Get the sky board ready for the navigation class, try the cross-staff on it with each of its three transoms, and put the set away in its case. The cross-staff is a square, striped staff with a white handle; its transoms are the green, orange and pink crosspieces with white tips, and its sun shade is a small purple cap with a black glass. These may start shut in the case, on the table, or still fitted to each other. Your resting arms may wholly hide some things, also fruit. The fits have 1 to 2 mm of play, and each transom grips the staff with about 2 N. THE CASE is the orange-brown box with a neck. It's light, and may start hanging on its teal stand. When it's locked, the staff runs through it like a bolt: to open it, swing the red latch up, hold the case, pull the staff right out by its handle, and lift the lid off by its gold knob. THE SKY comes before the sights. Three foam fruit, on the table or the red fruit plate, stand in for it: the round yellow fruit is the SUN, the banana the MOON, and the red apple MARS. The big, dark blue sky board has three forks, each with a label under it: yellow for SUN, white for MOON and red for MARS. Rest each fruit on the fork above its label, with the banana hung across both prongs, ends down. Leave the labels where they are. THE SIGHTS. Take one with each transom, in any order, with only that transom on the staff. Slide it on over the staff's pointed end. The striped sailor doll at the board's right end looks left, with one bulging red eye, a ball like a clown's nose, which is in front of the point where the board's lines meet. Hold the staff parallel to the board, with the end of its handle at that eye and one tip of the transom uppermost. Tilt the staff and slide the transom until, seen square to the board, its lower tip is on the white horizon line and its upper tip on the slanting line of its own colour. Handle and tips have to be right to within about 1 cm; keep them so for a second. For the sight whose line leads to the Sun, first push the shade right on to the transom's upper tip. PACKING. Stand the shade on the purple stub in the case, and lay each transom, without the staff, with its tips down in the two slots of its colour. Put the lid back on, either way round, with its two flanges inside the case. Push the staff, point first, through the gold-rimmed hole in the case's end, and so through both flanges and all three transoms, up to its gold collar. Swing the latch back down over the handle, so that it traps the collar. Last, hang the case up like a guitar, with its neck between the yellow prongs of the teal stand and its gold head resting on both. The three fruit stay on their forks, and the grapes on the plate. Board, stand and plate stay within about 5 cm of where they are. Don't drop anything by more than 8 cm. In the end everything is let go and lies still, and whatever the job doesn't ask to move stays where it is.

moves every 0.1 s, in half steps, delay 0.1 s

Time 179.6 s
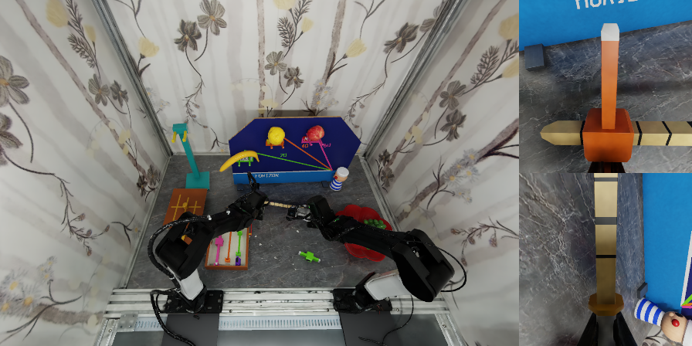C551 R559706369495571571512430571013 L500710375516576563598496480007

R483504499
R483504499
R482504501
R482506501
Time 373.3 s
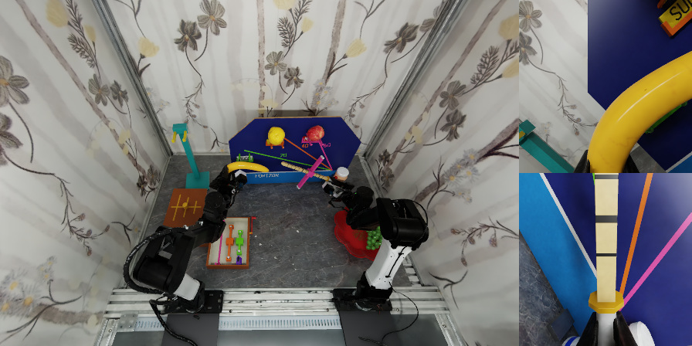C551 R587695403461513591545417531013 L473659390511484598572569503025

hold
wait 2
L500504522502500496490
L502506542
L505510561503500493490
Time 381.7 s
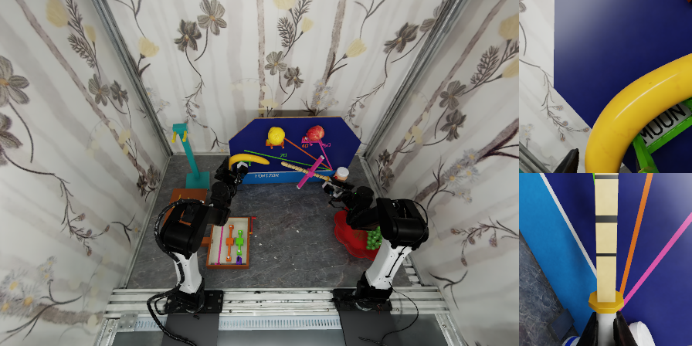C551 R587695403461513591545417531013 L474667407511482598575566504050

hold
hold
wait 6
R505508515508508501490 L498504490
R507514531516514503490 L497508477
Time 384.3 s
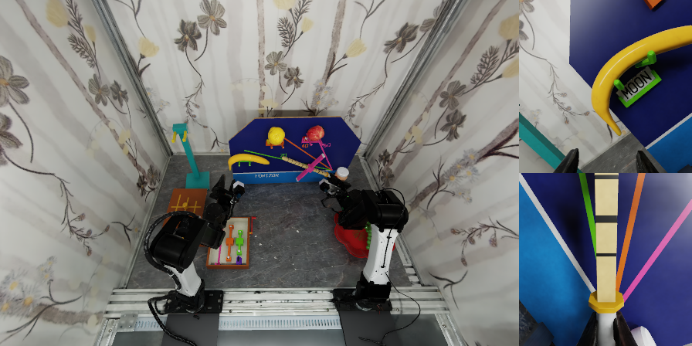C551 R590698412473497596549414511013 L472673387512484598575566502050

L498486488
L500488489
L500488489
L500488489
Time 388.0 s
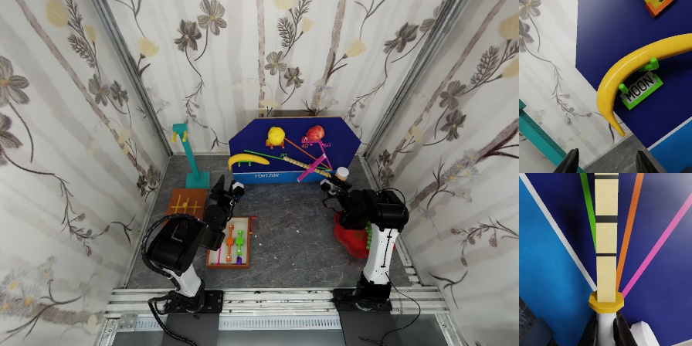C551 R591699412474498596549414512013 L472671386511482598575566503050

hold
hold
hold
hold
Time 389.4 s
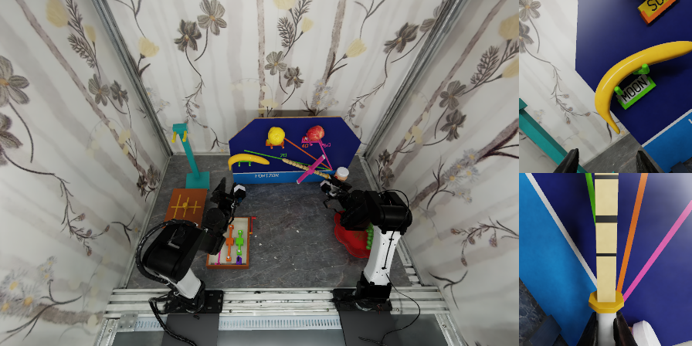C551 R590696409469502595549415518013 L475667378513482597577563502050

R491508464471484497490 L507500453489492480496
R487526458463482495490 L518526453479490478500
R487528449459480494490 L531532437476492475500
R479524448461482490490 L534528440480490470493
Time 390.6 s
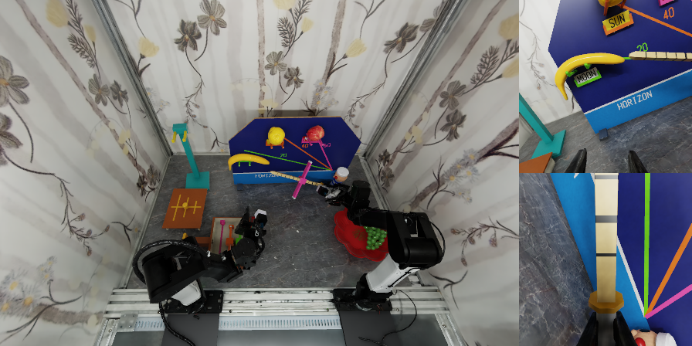C551 R580698395458542581531423556013 L497678354506498600593537495035

R461522460469496472490 L554550495492488468500
R469514465476496479490 L541540495495492476500
R475516461475496477490 L537538500496490474500
R477522458471498475490 L539546505495490472500
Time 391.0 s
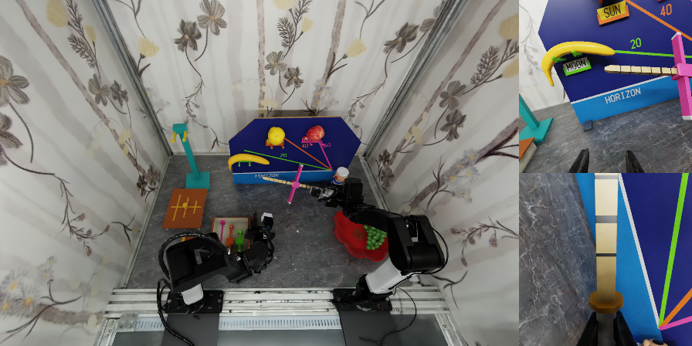C551 R575701392461555574522428566013 L505685353502501600597525498032

R467518456469496472490 L557560504492492473500
R471510462477494477490 L542548504493494480500
R478512458475496477490 L536554508494494484500
R480516455472496473490 L538562514493494486500
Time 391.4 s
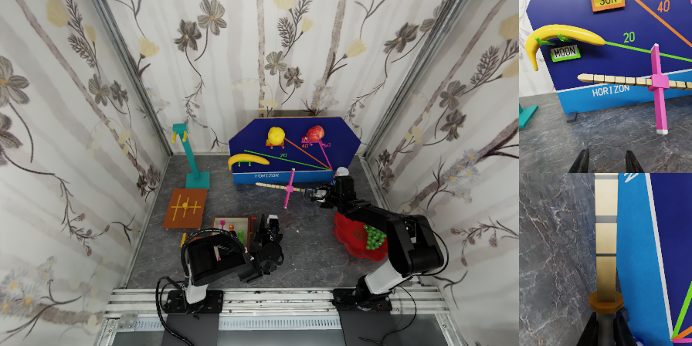C551 R569703389465565567515433573013 L513691353501503600599515498032

R471514451470494472490 L548574516493494486500
R475510457475494477490 L539562510493496491500
R485518457475496477490 L530554511492496492500
R494524456474498478490 L524550510494494493500
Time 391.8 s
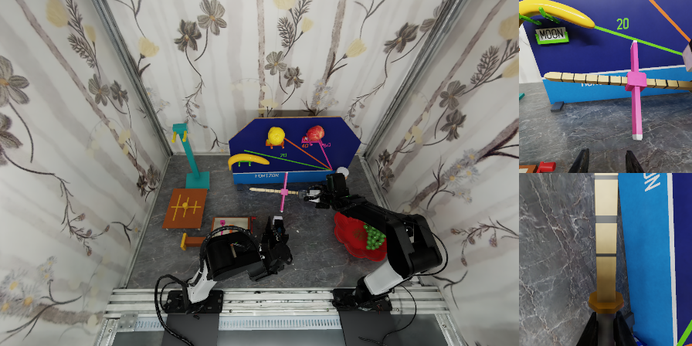C551 R564702386470574560507439579013 L520699355500506600600507499032

R492524458476498479490 L523550512493494495500
R490524461477496482490 L518552510494496500500
R494526463478498484490 L512546507495496502500
R497524466480498485490 L510542506495496502500
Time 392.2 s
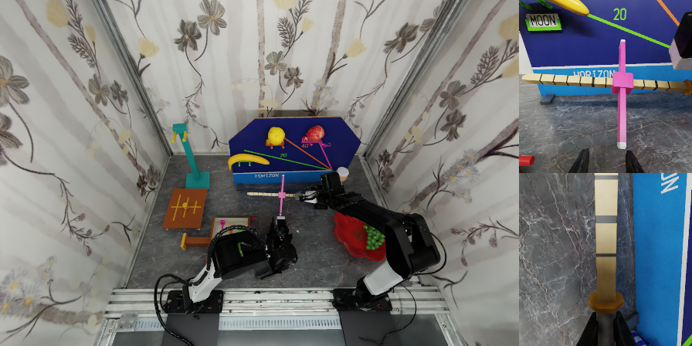C551 R562703384474579556502443582013 L524703357500508600600502500032

R499520467481498488490 L511538505
R496518468481498488490 L509536504495496502500
R496518468481498488490 L508538506
R494518467481498488490 L508540506497496503500
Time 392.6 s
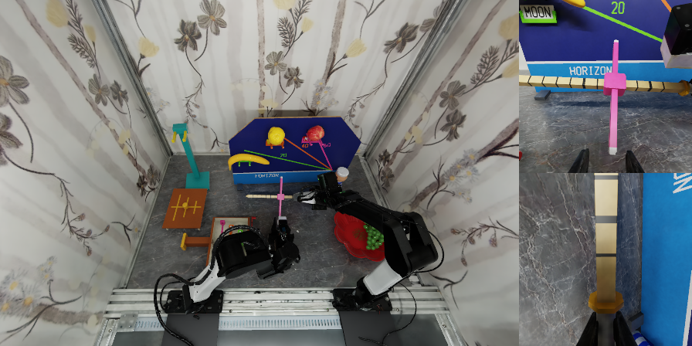C551 R561704383477582553501446584013 L526705357500508600600500500032

R498518469485498489490 L503536503496496505500
R502516470487498490490 L499530502498496506500
R505516474488498493490 L497522501498496506500
R505514474488498493490 L497520501498496506500
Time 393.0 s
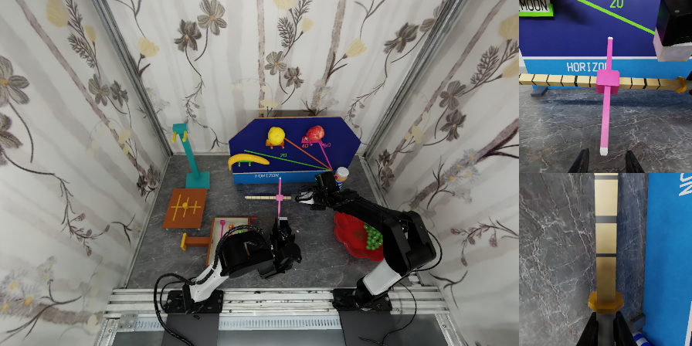C551 R560704382478583552500447585013 L527707358500509600600500500032

R505514474488498493490 L497520501498496506500
R505514474488498493490 L497520501498496506500
R503512477490498494490 L496520500498498506500
R501508483493498495490 L496514500
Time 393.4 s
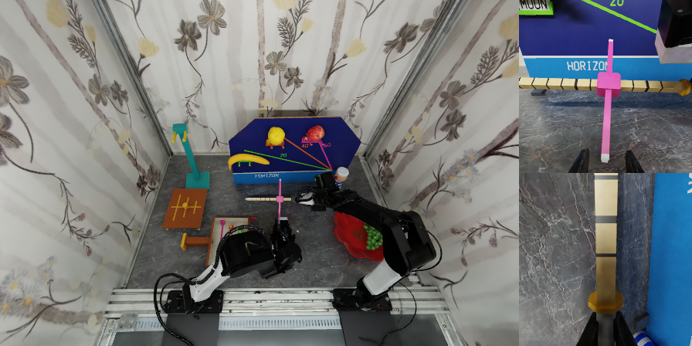C551 R560706380479585549499450587013 L527709358499509600600501501032

R502504490 L497508501
L498502499
hold
hold
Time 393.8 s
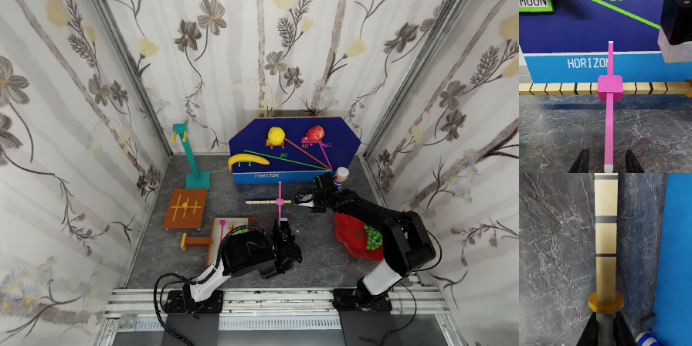C551 R560707379480586547498452588013 L527710358498510599600502502032

R499496502
R499496502
R499496502
R499496502
hold
R499496502
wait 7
L502502516501498498500
L505504530500496496500
L508504538500496496500
L509500536500496494500
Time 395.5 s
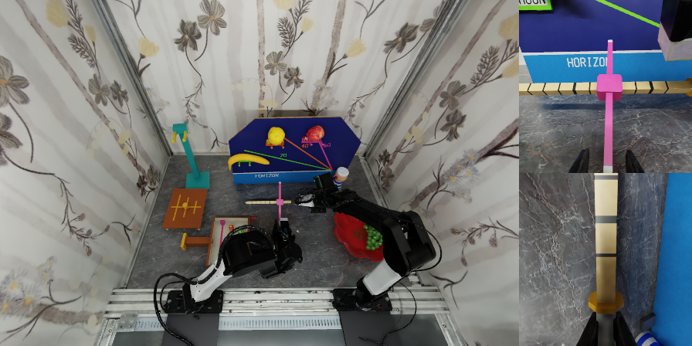C551 R560707379480586547497452588013 L527710359498510599600502502032

L506500533
L505504528
L505504528
L505502530
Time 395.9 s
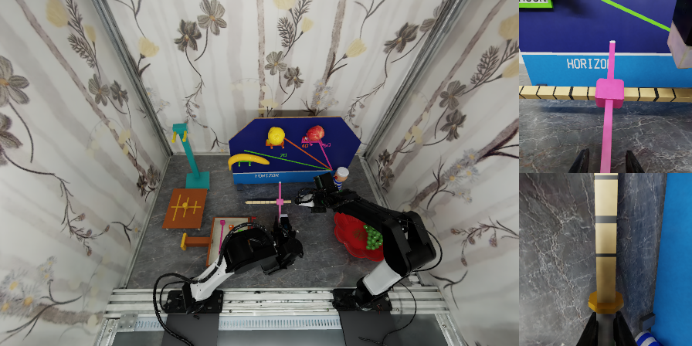C551 R560706379480586547497452587013 L527711363495510599600500505032

L505500530
L505500528
L507500525
L507500518
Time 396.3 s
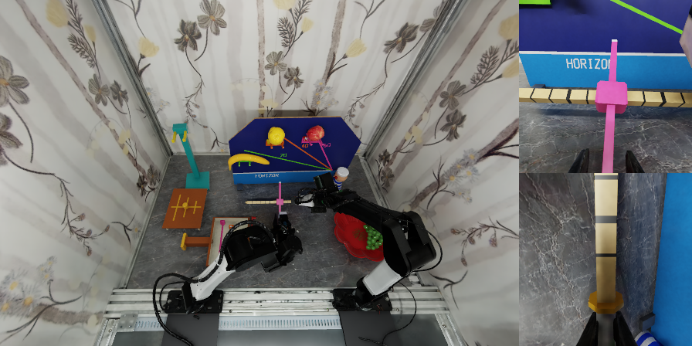C551 R560706379480586547497452587013 L527711366495510599600499505032

L507498514
L506496511
L506496511
L504496510
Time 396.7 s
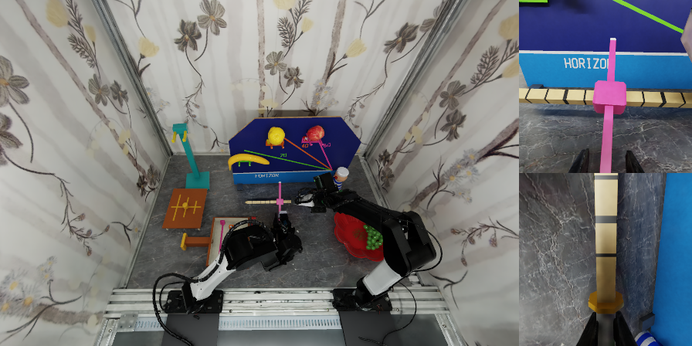C551 R560706379480586547497451587013 L528711367496510599600499504032

L503498508
L503500503
hold
hold
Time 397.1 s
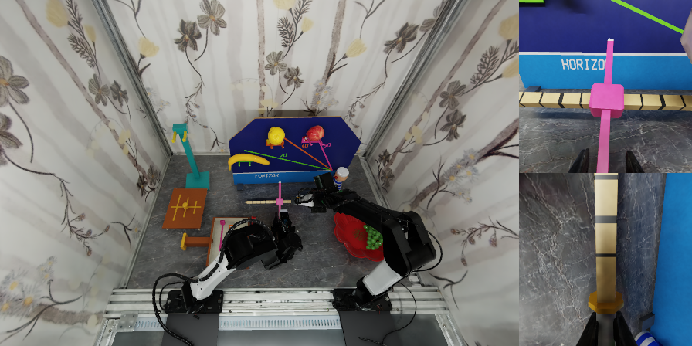C551 R560706379480586547497451587013 L528711368496510599600500504032

hold
hold
L500498500501500498468
L500498500500500500468
L500498500500500500487
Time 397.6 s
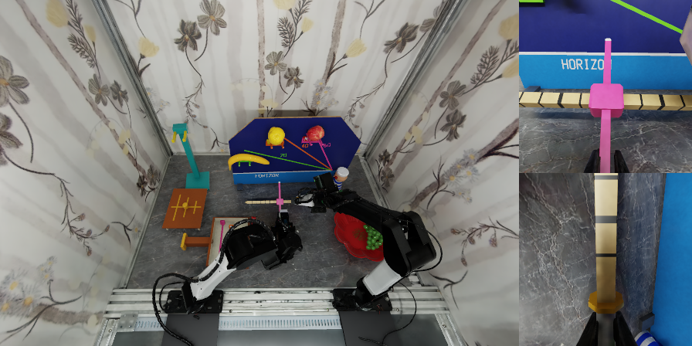C551 R560706379480586547497451587013 L528711368496510599600500504010

L500498500500500500493
L500498500500500500493
L500498500500500500493
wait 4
R503500499 L500500500499496502493
R506500500 L500498500499494502493
R513500501 L500500500499494502493
R518502499
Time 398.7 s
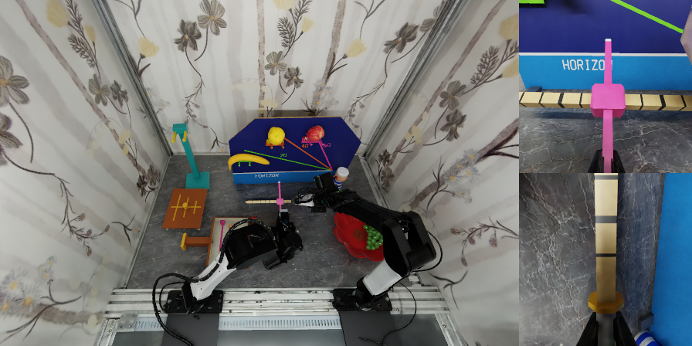C551 R560706379480586548498451587013 L528711368495510599600500505008

R517504496
R521504496 L497504497
R525508493 L495504496
R525508493 L495506496
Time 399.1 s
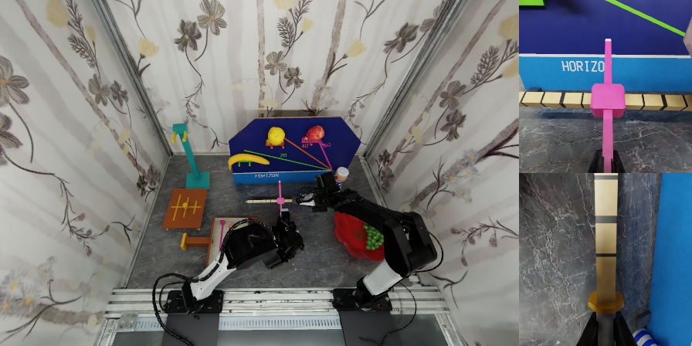C551 R562705380480585548496450587013 L529710368495510599600500505008

R527508492 L493504497
R528508490 L493504497
R529508488495502502490 L492504499
R527508487495502502490 L494502500
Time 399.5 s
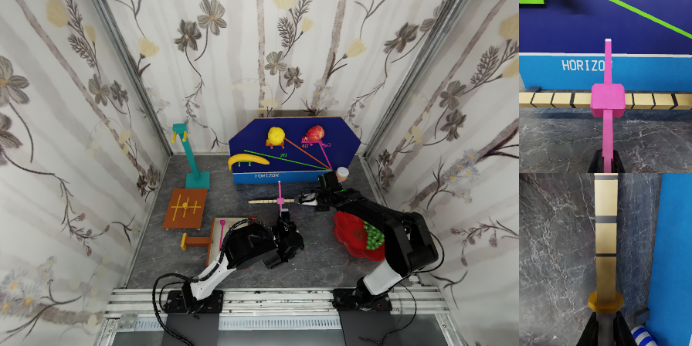C551 R565705380480585548495450586013 L528711368494510599600500506008

R527508487495502502490 L494502498
R524508489494502504490 L496502498
R527508487496502505490
R527508487496502505490
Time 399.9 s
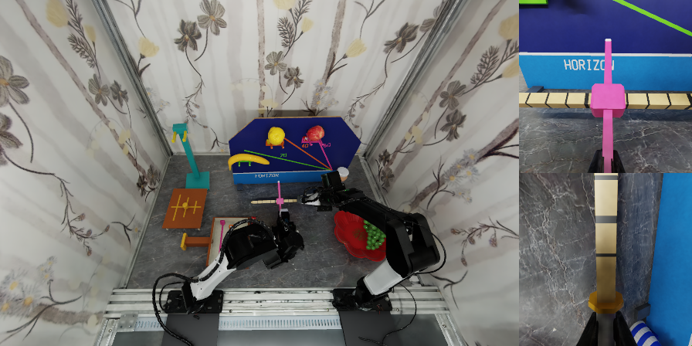C551 R567705380481586548495450587013 L528711368493510599600500507008

R524508489496502505490
R522508490
R522508490
R522508488496502505490
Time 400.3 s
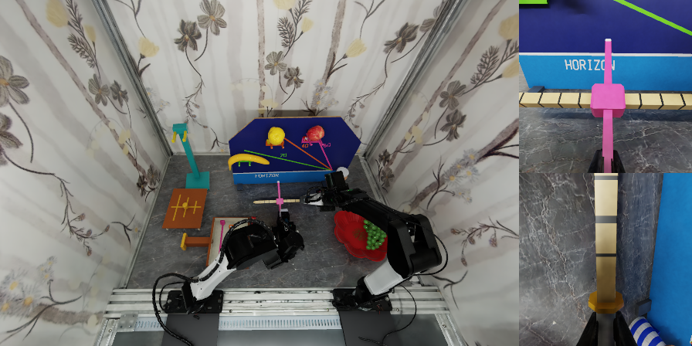C551 R570705380481586548495450587013 L528711368493510599600501507008

R522508488496502505490
R524508489496502505490
R522508488496502505490
R524510489496502505490
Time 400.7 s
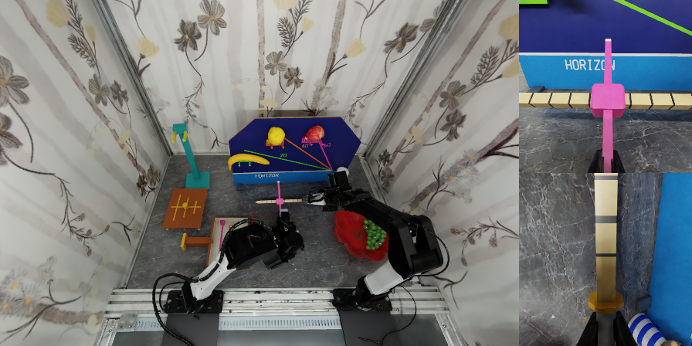C551 R573705380481585548495450587013 L528711368493510599600501507008

R524508489496502505490
R522510488494502504490
R522508488494502504490
R523510486496502505490
